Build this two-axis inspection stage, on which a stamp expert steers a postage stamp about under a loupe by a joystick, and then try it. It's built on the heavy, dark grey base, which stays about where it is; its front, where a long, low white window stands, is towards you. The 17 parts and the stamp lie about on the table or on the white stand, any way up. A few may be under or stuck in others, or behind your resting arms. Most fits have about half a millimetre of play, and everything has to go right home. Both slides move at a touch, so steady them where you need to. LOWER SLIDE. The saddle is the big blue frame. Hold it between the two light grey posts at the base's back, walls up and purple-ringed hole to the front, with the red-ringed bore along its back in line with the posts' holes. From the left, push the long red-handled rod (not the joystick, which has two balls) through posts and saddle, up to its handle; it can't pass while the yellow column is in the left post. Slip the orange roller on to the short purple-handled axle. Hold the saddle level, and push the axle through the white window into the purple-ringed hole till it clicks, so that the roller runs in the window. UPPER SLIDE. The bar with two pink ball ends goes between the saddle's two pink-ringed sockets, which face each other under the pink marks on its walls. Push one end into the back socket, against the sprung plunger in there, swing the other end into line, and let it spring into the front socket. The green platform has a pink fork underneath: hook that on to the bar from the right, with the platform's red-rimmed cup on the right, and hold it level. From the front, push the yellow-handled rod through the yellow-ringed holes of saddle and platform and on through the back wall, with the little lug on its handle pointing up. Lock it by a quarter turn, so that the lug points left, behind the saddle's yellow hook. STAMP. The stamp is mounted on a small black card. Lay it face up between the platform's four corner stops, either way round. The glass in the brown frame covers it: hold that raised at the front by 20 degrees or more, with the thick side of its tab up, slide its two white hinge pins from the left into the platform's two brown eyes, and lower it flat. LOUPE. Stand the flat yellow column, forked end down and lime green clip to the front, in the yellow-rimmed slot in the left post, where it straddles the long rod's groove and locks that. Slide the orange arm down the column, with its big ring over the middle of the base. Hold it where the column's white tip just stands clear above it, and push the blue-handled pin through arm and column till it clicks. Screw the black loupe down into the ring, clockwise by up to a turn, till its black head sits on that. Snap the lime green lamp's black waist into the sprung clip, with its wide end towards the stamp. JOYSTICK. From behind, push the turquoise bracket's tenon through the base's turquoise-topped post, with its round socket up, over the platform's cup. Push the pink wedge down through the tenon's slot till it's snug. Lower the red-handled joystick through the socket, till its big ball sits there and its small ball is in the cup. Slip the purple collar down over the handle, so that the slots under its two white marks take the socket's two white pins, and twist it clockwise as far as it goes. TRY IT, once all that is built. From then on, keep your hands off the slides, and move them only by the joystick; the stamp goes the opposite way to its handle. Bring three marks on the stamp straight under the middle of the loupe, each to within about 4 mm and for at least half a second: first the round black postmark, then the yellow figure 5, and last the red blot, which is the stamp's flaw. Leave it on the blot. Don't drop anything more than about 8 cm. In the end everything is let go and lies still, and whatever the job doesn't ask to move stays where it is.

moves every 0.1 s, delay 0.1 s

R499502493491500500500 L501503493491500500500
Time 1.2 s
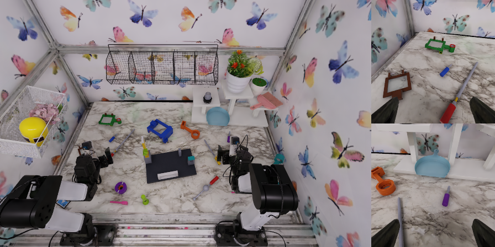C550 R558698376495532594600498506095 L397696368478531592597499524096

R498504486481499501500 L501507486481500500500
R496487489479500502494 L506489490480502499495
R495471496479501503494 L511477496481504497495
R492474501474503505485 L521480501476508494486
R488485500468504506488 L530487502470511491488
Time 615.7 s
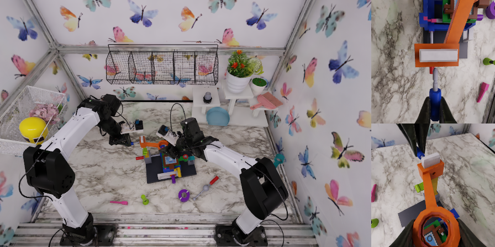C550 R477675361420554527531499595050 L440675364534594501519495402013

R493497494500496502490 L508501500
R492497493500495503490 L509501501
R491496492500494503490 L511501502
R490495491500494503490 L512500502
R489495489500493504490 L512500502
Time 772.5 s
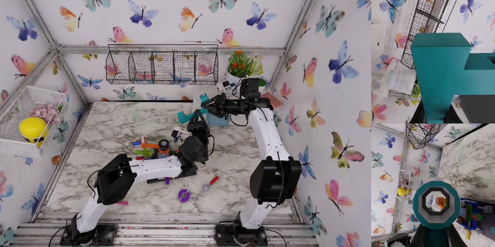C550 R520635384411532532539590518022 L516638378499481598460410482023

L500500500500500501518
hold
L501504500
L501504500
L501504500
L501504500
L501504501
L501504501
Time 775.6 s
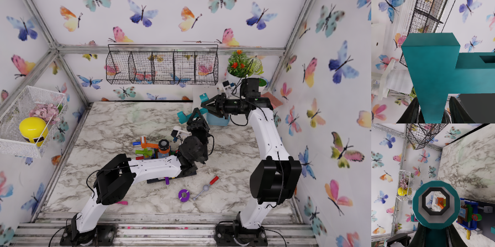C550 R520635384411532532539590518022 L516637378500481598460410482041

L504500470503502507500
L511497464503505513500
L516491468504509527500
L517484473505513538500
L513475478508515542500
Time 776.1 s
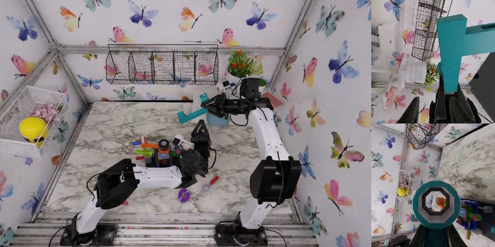C550 R520635384411532532539590518022 L520645369508481598475405483041

L512471478509517542500
L512478477510518542500
L512488476510519543500
L510498473511519543500
L508502471512520543500
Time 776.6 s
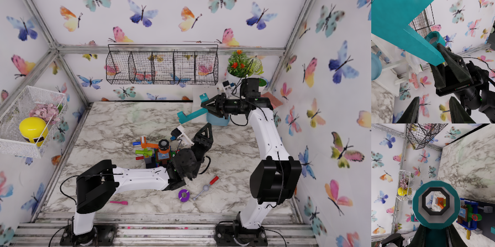C550 R520635384411532532539590518022 L524642361540485590525407474041

R498514502509495488490 L504505467513521542500
R495528505518489476490 L502506465514523540500
R490537508525482469490 L497509461514524538500
R488543506526478466490 L495512459515526537500
R488543503526474467490 L490518456515527536500
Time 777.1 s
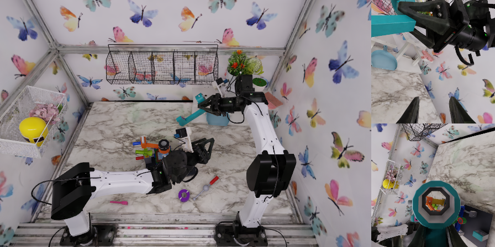C550 R517639387414543528551577538022 L525649349567503574557435450041

R489541499525472468490 L487521454516529535500
R491539495524469470490 L482524451516531533500
R492538491523467471490 L479526448516532531500
R493538489522465472490 L474528444516535528500
R494539487521463473490 L470530442515536526500
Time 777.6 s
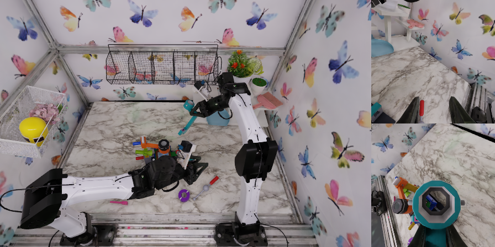C550 R509651389424564516549540577022 L519661331584527547553471421041

R495542488520461475490 L461532443514538524500
R496544488519460476490 L455533443514540522500
R497550489519459477490 L445534451512538519500
R497553490518459478490 L438534459510536516500
R494554491517462483490 L434529484507524512500
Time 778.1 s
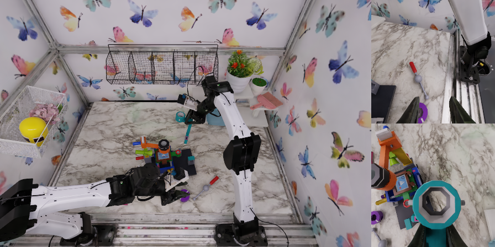C550 R503665387439579503512505599022 L501676311586550511516494401041

R492557493515465486490 L434524503505514508500
R498554485504479490490 L439515529504499504500
R505547479495491493490 L444508543503490501500
R508530482493498495490 L446503547503484500500
R509509489497500497490 L445502546503482499500
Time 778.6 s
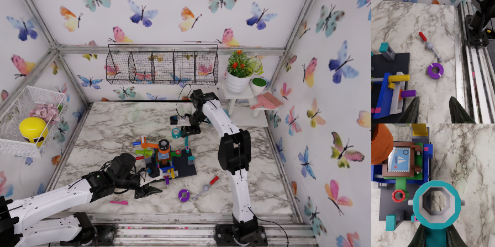C550 R499686382449586491480499598022 L475686322580558512516499401041

R507493495 L440502539502481499500
R507492494 L437502535502480499500
R508492492 L435502529502479499500
R508493491 L434502525503478499500
R508493492 L445501518502480499500
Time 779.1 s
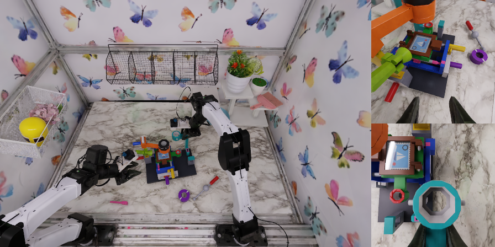C550 R499688382450586491480499598022 L448689341571558539549500413041

R506494493 L456500512501483499500
R504497495 L477498505501491499500
R502501497 L491497500501496499500
R501503498 L498496498
R501503500 L500495498
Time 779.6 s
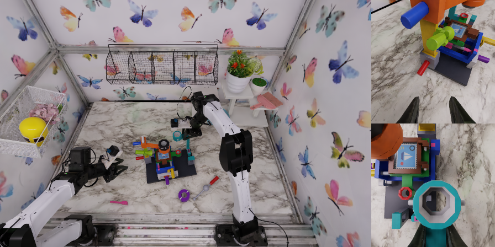C550 R501685380451587490480500598022 L434690346562558552564500423041

L500495498
L500495499
L500496499
hold
hold
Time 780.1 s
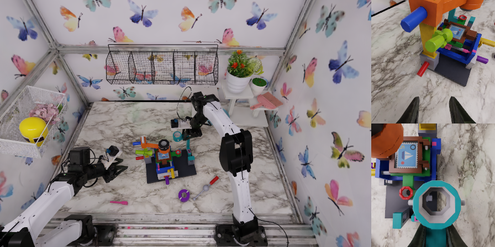C550 R501686380451587490480500598022 L434689346563557553564501423041

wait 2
R501501498
R501501495
R501501495
R502496495
R501493496
R502492494502501501490
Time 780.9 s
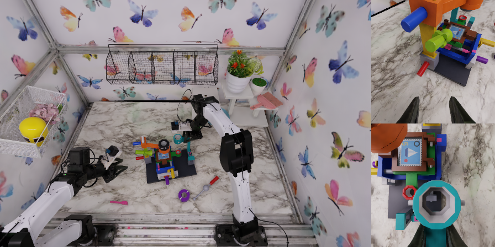C550 R502688378452587487480503598022 L434689345563557553564500423041

R501493496
R500495499
R500496501
R499497501
R499496501
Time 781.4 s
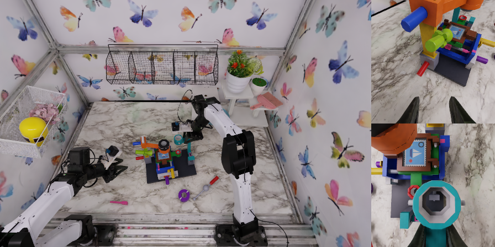C550 R502687376452587488480502598022 L434689345563557553564500423041

R500496501
R500496500
R500498500
hold
hold
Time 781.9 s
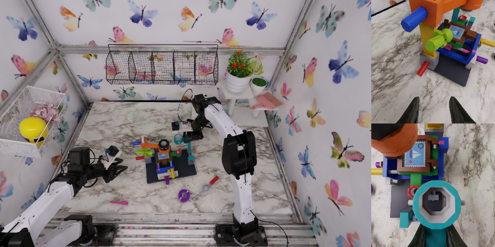C550 R502686376451587490480500598022 L434689345563557553564500423041

hold
hold
R500501499
R500501497
R501501496
R501499495
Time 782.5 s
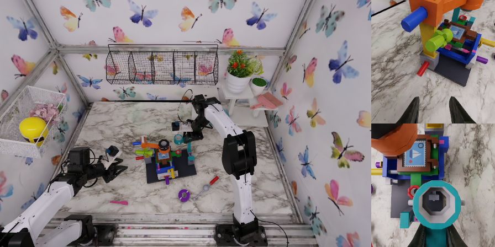C550 R502687376451587489480501598022 L434689345563557553564500423041

R501498494
R501498492499500499490
R501499489497500499490
R502500486495500498490
R503501483493501498490
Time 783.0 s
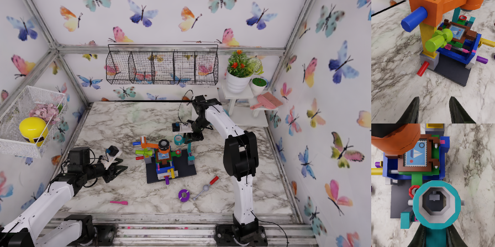C550 R502686375451587491480499598022 L434689345563557553564500423041

R504502480492501498490
R504502477492501498490
R505502474491501497490
R505503471490501497490
R506503469489501497490
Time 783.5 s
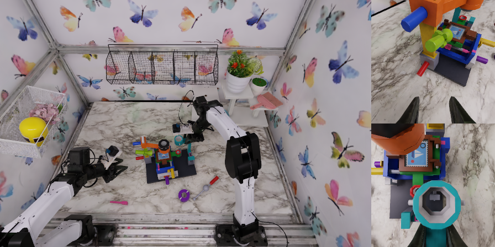C550 R503686375450586494480496598022 L434689345563557553564500423041

R507504466488501496490
R507505464487501496490
R508505462486501495490
R508506459484501495490
R509507456481501494490
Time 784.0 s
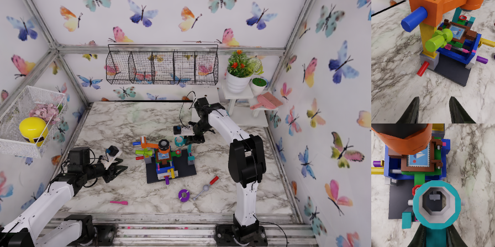C550 R503685373448586498481490598022 L434689345563557553564500423041

R509509454478501493490
R509511454477501492490
R510511451474501492490
R510511451474501492490
R510511451475501492490
R509511454476501492490
R509510458478501493490
R509510458478501493490
R508510461479500493490
R508510464481500493490
R508509464481500493490
R508509467483500494490
R507509470484500494490
R507509470484500494490
R507508470484500494490
R507508470484500494490
R507509470484500494490
R507509470484500494490
R507509470484500494490
R507508470484500494490
R507508470485500494490
R507508471485500494490
R507508471485500495490
R508508471485500495490
R506508475484500494490
R505508480484500494490
R504507485484500494490
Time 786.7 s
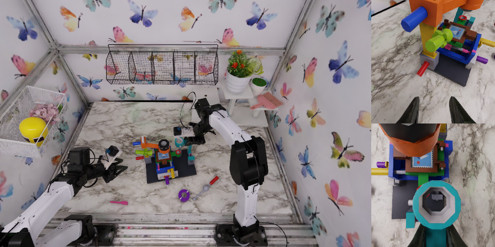C550 R503685372449586498481491598022 L434689345563557553564500423041

R503507489485500495490
R502505493487500496490
R502504498490500497490
R500502503495499498490
R499500508
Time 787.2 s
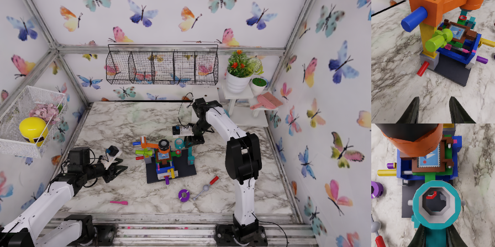C550 R503686370452587488481504598022 L434689345563557553564500423041

R499499511
R498499513501499501490
R497499516503500502490
R496499518504500502490
R495499518504500502490
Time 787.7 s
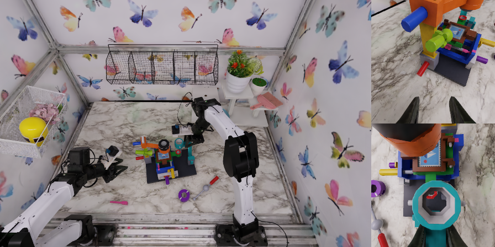C550 R503686370454587484480507598022 L434689345563557553564500423041

R495499517504500502490
R496498517505500503490
R496498517505501503490
R496499517505501503490
R495499516505501503490
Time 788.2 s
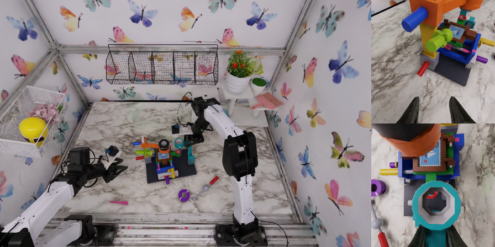C550 R503686370455588483480508598022 L434689345563557553564500423041

R495499515505501503490
R495498515505501503490
R496499511505500503490
R496499507504500502490
R497499503504500502490
R498500500503500501490
R500500497503500501490
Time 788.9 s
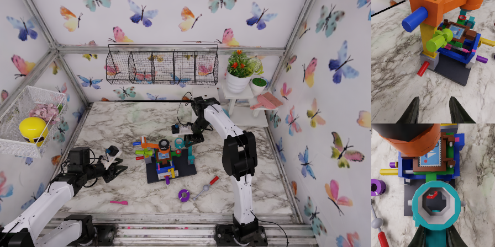C550 R503686370455588483479508597022 L434689345563557553564500423041

R501501494
R502501491501500500490
R502502488499499499490
R503502486
R503502484
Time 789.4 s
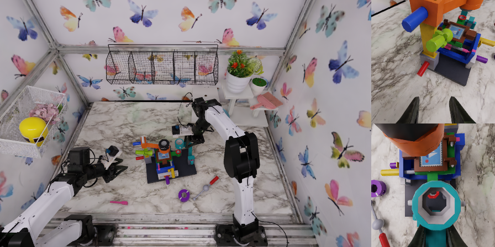C550 R504686369454588485481507598022 L434689345563557553564500423041

R504502481
R504503480498498499490
R504503477494498498490
R505504474491498497490
R506505471488499496490
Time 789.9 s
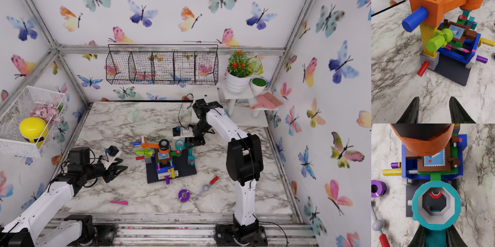C550 R504686368453587487481504598022 L434689345563557553564500423041

R507505467486499495490
R507505467486499495490
R507505467486499495490
R506504471488499496490
R506504474490499496490
R505504478492499497490
R505503483493499497490
R504503486495498498490
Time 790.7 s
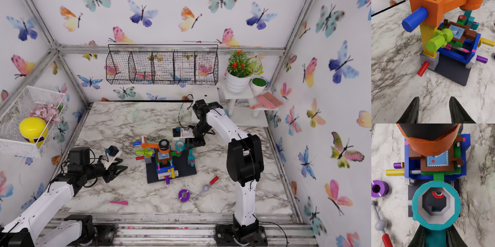C550 R504686366454587486481506598022 L434689345563557553564500423041

R503503489496498498490
R503502492498498498490
R503502492498498498490
R503502492498498498490
R503502492498498498490
R503502492498498498490
R503502492498498498490
R503502492498498499490
R503502493
R503502493
R503502494497500498490
R503502495497501498490
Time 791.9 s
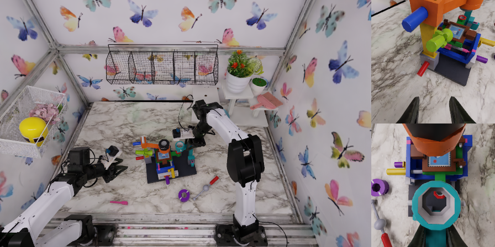C550 R504686366454588486479504598022 L434689345563557553564500423041

R502502495497501498490
R501501498498500499490
R500501500500500500490
R499501500
R499501500500500500514
R500501500500500500514
R500501500500500500512
R497498508504500501500
R497499508504500501500
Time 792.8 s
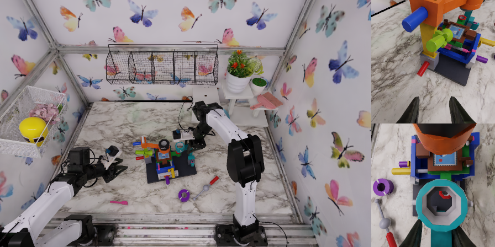C550 R505687364455588483479508597035 L434689345563557553564500423041

R498498508504500501500
R498498508503500501500
R497498508503500501500
R498498508503500501500
R498498508503500501500
R497498507503500501500
R497499507503500501500
R498500507503500501500
R498501506
R498501506
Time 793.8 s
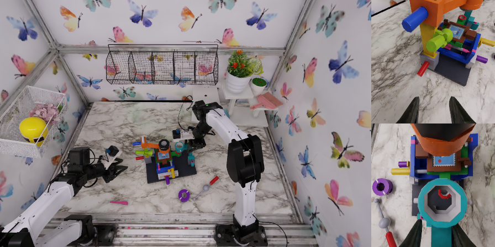C550 R505686364455588484479507597035 L434689345563557553564500423041

R499501505
R499501503
R500501502
hold
hold
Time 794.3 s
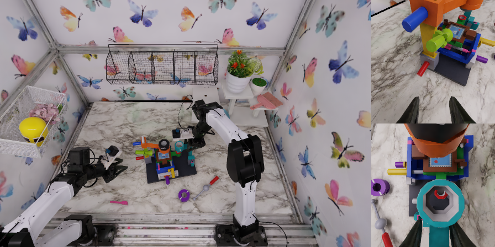C550 R504686366454588486479504598035 L434689345563557553564500423041

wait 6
R507494497498500500500 L502519486488502511500
R513486494496499499500 L504537472477504521500
R517483501498500501500 L508543460471510531500
R520482509501502504500 L508540454471515536500
R523492510501504506500 L501531453475518540500
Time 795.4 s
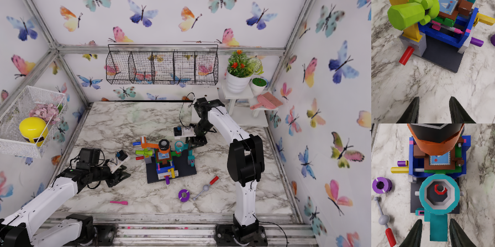C550 R506683366454588485479505598035 L437696340557572540560497420041

R522498508500504508500 L495524453479520541500
R519500508501504510500 L487517455483522542500
R517501509503503513500 L481511456486523543500
R526503510506505515500 L476504461490525543500
R536505510508507517500 L473497465492526543500
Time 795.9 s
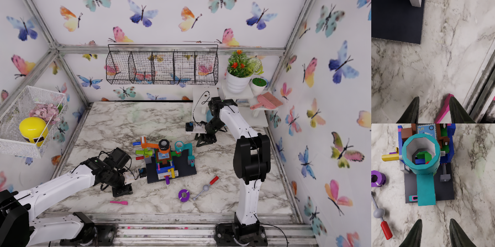C550 R517685372447584490488504599035 L442704322520598506531499405041

R551506507509512519500 L475492473496527541500
R559503506512515520500 L479488479499528538500
R563502499515518521500 L485498485499522527500
R563503493516519520500 L489509489498516517500
R557503484517520519500 L489510493498508511500
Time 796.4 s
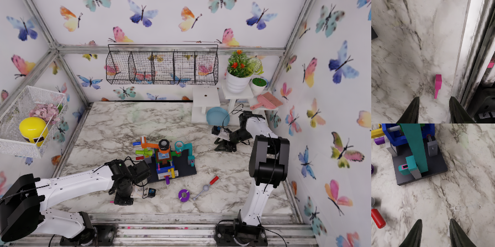C550 R543695371431572507513503599035 L441703314484599504496503400041

R553503481517520517500 L489507494498505508500
R538501477511517513500 L491502496499503507500
R527500476505515509500 L491501496499503506500
R511494485504508505500 L491501496498503506500
R500490493505503503500 L491501495498502506500
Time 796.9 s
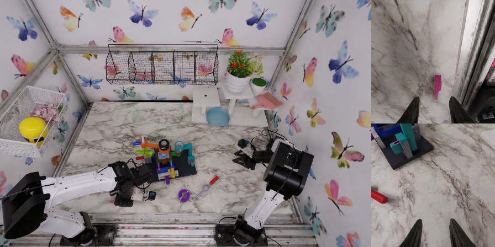C550 R563702361427560531542503591035 L440705313481598505493503400041

R496487500506500502500 L491501495498502506500
R495488500506499502500 L492501495498501505500
R495489499505499502500 L494500496498501504500
R495489498504499502500 L496500498
R496490498504500501500 L498500499
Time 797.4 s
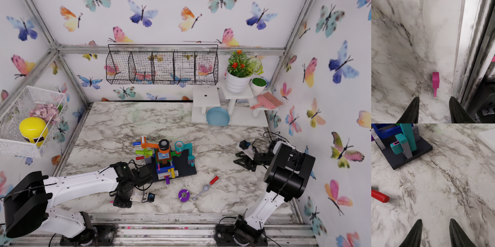C550 R564701360427559534543502590035 L438706312477597504491501400041

R497494498
R498497498
hold
hold
hold
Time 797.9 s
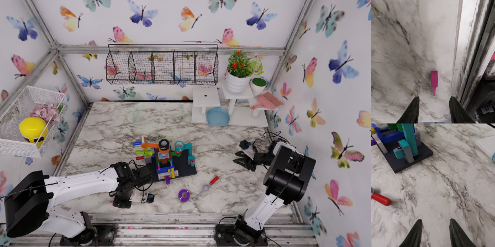C550 R563699360426557536543499590035 L438706312475597503490501400041

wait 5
L503509505502499497500
L506519509504499495500
L499522505502499499500
L492521501500500502500
L496518504501500500495
L501518508503500497495
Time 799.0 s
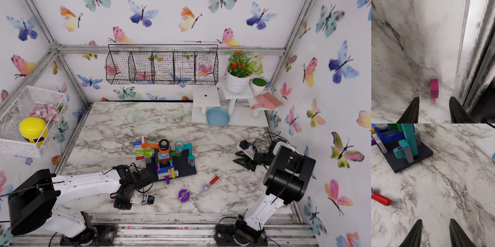C550 R563699360426557536543499590035 L437711312475597503490500401041

L506517510504500495500
L507512510504500495500
L503509506503500497500
L499508503501499499500
L495508500500499501500
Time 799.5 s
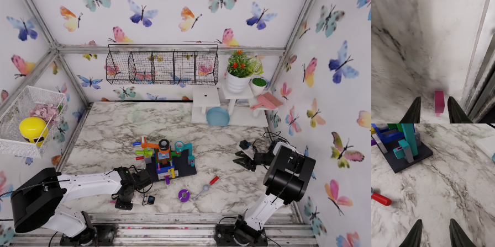C550 R563699360426557536543499590035 L437716314478597505489503401037

L493508499499499502500
L493507499499499502500
L493507499
L495505500
L497504501
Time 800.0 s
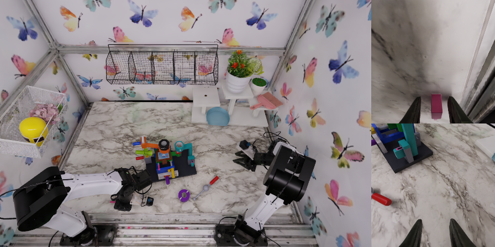C550 R563699360426557536543499590035 L435718313475597503490500401037

L499502502
L499502502
L499502501
L499502501
L499502501
hold
L500501501500500500463
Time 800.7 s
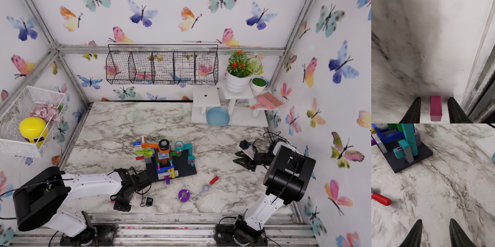C550 R563699360426557536543499590035 L435719313475597503490501401037

L500501501501500500463
L500501503501500500484
L501501503502500500489
L501501503502500500489
L501501503502500500489
L501501503
L501501503
L501501503
L501501503
L501501503
L501501503
L501501503
L501501503
L495490499500500502490
L490479495498500505490
L496474500500500502490
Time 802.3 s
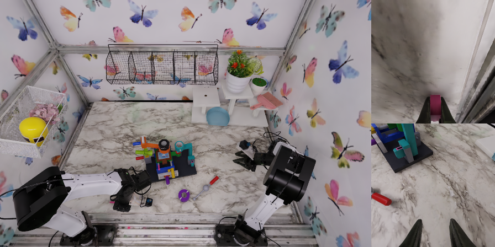C550 R563699360426557536543499590035 L434718312474596502490499401012

L505473505502500498490
L507480506503500497490
L504487503
L500491500
L501492500
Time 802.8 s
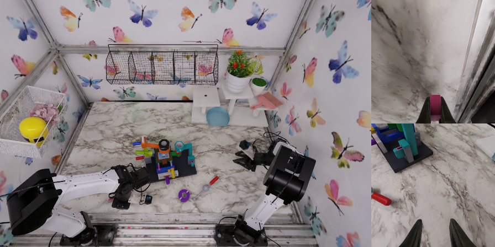C550 R563699360426557536543499590035 L434713313474597504490501400012

L502492500
L502492500
L502493500
L502495500
L501498499
